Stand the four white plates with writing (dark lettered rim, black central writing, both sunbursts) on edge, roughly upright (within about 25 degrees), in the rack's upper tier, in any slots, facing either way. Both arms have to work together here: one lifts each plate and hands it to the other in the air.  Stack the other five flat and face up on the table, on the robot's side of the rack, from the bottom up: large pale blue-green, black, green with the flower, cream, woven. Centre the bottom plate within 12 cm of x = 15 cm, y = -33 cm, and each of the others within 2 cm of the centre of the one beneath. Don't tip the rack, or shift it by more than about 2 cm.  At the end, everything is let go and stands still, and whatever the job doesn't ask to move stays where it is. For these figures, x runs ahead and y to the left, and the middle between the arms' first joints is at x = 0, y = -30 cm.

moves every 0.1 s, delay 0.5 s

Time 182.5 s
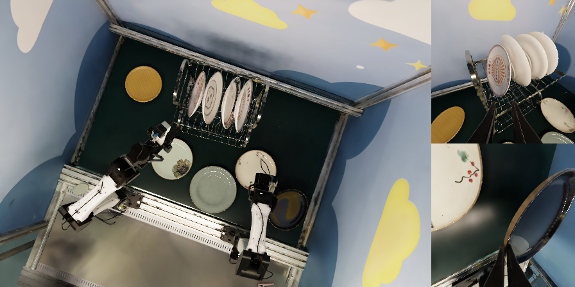C586 R558840209540589480584456470005 L462767289566527571574498432026

R468498490499487497496 L470533480478502496500
R467498489499487497496 L470533478477503496500
R469499488498488498496 L473533478478503496500
R467499488498488498496 L476537477477503496500
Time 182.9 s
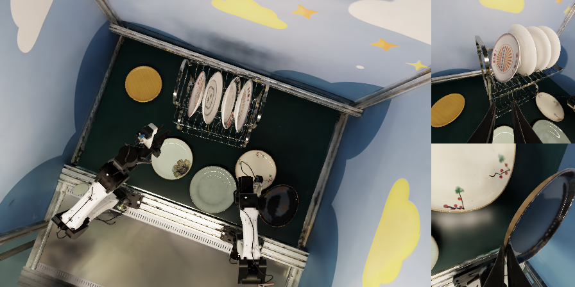C586 R546839209544589489588455485005 L450772285565534568575486436026

R466499488498488498496 L479541476476503495500
R468499490498489498496 L482540478477503495500
R467498492498488498496 L485541479477503495500
R465497494498488498496 L488542480477503494500
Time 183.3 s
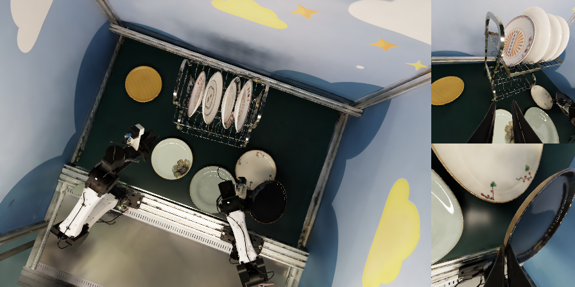C586 R533838209546589499589454502005 L439779281565542563575472441026

R467496495498488498496 L490541481478503495500
R467497495498487498496 L490542481478503494500
R467497494498487497496 L490541480478503494500
R469498494498487497496 L491538481480503494500
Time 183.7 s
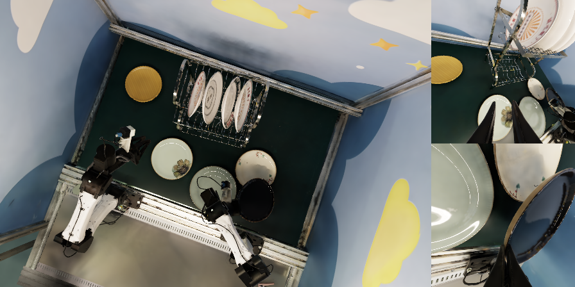C586 R520838207545589506587454516005 L431789276566551555575459448026

R467498495498486497496 L491538480480504494500
R466498495499486497496 L491539480480504494500
R468497496499486497496 L491539481480503494500
R469499496499486497496 L491540479479504494500
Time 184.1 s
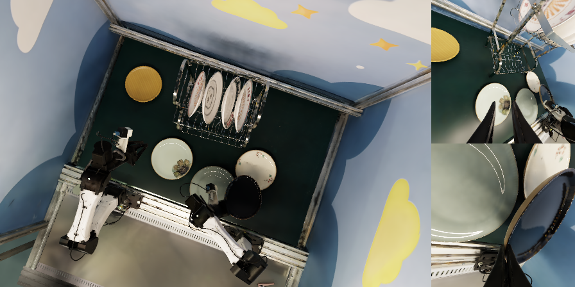C586 R507838206543589514584455531005 L425802273568558545573446458026

R471501497499486497496 L490539479479504493500
R473502498499486497496 L491536480480503493500
R480508500500489497496 L492537478480503493500
R486513501500492497496 L492536477480503492500
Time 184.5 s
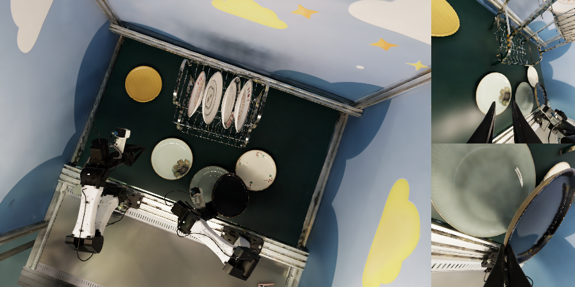C586 R494838205540589521577455545005 L421814269570563535572437470026

R492515501500494497496 L492533479481502492500
R497514501500495497496 L493533479482502492500
R500512501501496497496 L496528480484502492500
R504511500500497496496 L498525481485502492500
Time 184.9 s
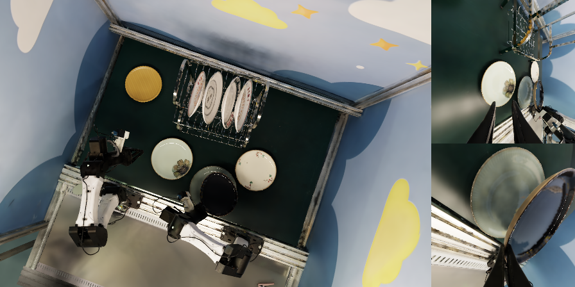C586 R484839204536590525571456555005 L416827266571566523570431482026

R507510499500498495496 L501517484488501492500
R507508499500498495496 L506512487491501493500
R508506499500498495496 L509509490493500494500
R508504499500498495496 L511509492493500494500
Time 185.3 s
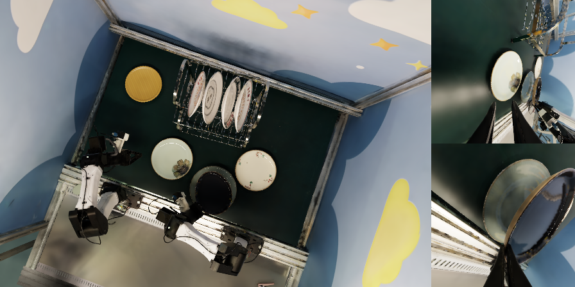C586 R480842205534590527570457557005 L412839262573567512568427494026

R508504499500498495496 L511508493493499494500
R508504499500498495496 L511507493492498494500
R508504499500498495496 L509504493492498494500
R508504499500498495496 L510502493493498494500
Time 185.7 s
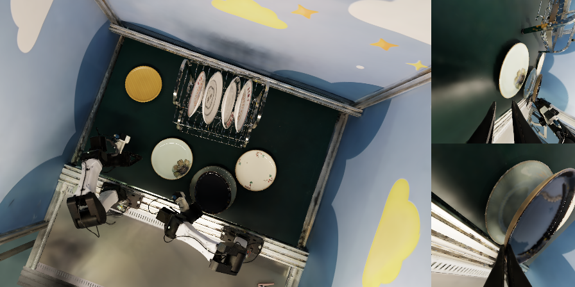C586 R480844205534590527570457557005 L411845260575566507566425498026

R509504499500498495496 L511502493493498494500
R509504499500498494496 L513503492493498494500
R508503499500498495496 L510501493493498494500
R506502500500498496496 L508499494493497495500
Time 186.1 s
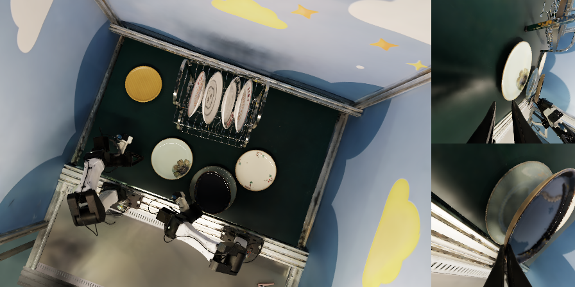C586 R480844205534590527570457557005 L412848260575566506566425498026

R506501500500498496496 L506497494493497495500
R506501500500498496496 L506497492493498495500
R506501500500498496496 L505497491493498495500
R506501500500498496496 L505497491493499495500
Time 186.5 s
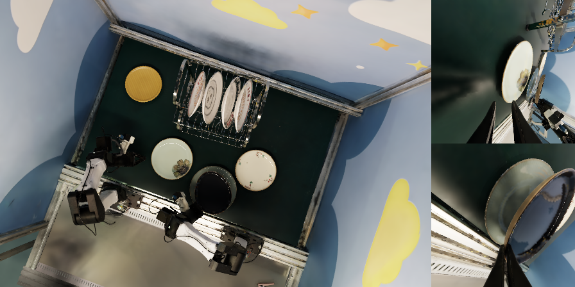C586 R480845204535590526570456557005 L414850259575565505566425498026

R506501500501499496496 L505497490493499495500
R506501500501499496496 L506497491493499495500
R506501500501499496496 L505497491493499495500
R506501500500499496496 L505497491493499495500
